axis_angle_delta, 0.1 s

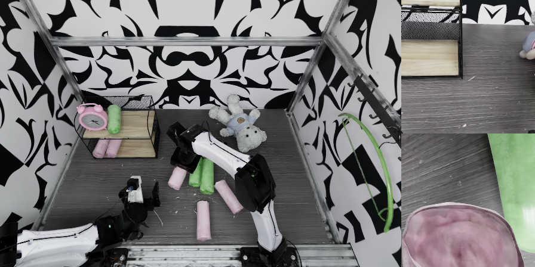R 315 14 106, 7 20 -98, -35 -91 -21, 45. L 230 153 129, 97 -7 -23, -6 -100 5, 86. Camera -127 -44 899, 62 -2 -79, -1 -100 2

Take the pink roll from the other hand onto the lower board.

right position: -0.1 0.5 1.4; rotation: 0.86 -0.31 0.40 2.3; gripper: 0.0
left position: -2.9 -0.3 -0.1; rotation: 0.80 0.17 0.57 5.4; gripper: 8.6
